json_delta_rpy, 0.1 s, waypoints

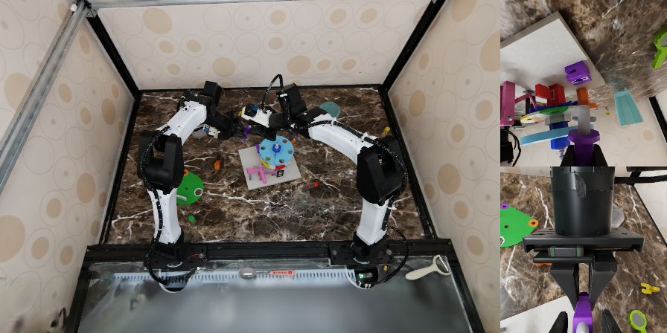R 393 47 189, 24 80 -55, 97 -15 20, 30. L 408 74 129, 4 -69 -73, 97 -16 20, 14. Camera -150 43 923, 47 1 -88, -2 -100 -2

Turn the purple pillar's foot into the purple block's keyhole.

{"right": {"position": {"x": 1.3, "y": 1.2, "z": 2.0}, "rotation": {"roll": 0.4, "pitch": -0.4, "yaw": -0.4}, "grip": 0.33}, "left": {"position": {"x": 0.3, "y": 0.3, "z": 0.3}, "rotation": {"roll": 0.4, "pitch": -0.5, "yaw": -0.5}, "grip": 0.00}}
